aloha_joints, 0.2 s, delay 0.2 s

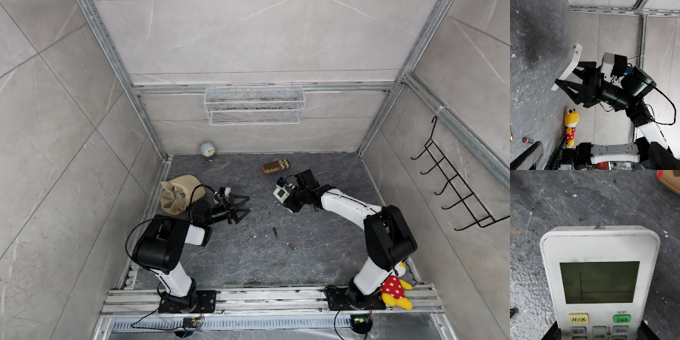R joints 25 100 65 -23 -10 -24, 374 -96 95, 39 37 -84, 77 -63 8, 54. L joints -12 99 25 72 58 -90, 312 91 168, 34 -94 -2, 4 -1 100, 91. Camera -105 55 907, 63 0 -78, -1 -100 -1
[-0.208, 1.719, 0.437, 1.257, 1.018, -1.576, 0.95, 0.440, 1.748, 1.132, -0.408, -0.171, -0.418, 0.56]

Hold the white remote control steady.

[-0.208, 1.738, 0.434, 1.301, 1.018, -1.589, 0.96, 0.459, 1.638, 0.957, -0.034, -0.244, -0.707, 0.44]
